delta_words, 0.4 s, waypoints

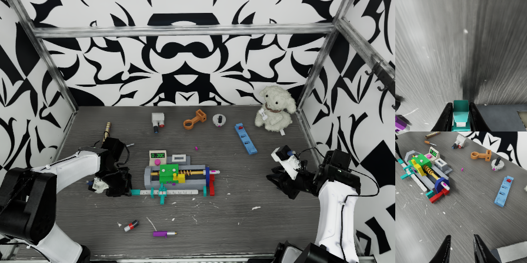R 240 665 376, -59 59 55, 68 -2 74, 27. L -260 822 395, 23 97 2, -1 -2 100, 17. Camera 861, 0 77 64, 100 0 0

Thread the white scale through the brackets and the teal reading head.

R right 0 open 1 L right 14 down 3 near 1 tipnear 1 ccw 1 close 15
